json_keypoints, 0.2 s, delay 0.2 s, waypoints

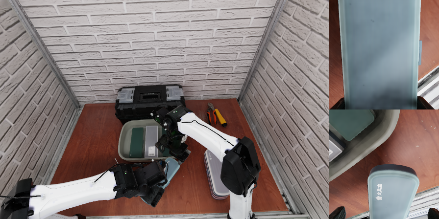R 257 -61 153, -15 14 -98, -61 -79 -1, 87. L 137 27 110, 20 -22 -96, -64 -77 4, 74. Camera -75 -41 822, 68 0 -73, -3 -100 -3
{"right": {"points": [275.3, -76.9, 270.7, 289.7, -18.3, 154.0, 223.9, -102.8, 152.6]}, "left": {"points": [113.0, 53.3, 224.1, 106.6, -9.3, 111.6, 166.9, 62.8, 107.4]}}

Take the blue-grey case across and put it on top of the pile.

{"right": {"points": [272.0, -75.5, 263.3, 284.7, -18.6, 145.4, 218.8, -103.6, 146.4]}, "left": {"points": [113.3, 48.1, 221.5, 122.1, -4.8, 108.2, 166.2, 52.2, 108.0]}}
